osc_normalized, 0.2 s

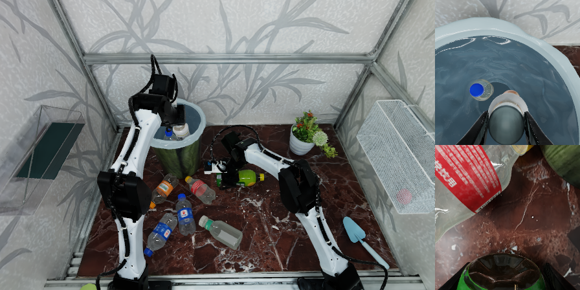R 414 37 20, -4 44 -90, 100 6 -1, 74. L 525 204 275, 60 -11 -79, -4 -99 11, 39. Camera -109 60 886, 64 -1 -77, -1 -100 0

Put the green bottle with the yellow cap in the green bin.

[0.003, -0.001, 0.000, 0.003, -0.003, -0.003, -0.34, 0.122, -0.026, -0.148, 0.033, -0.047, 0.071, 0.23]
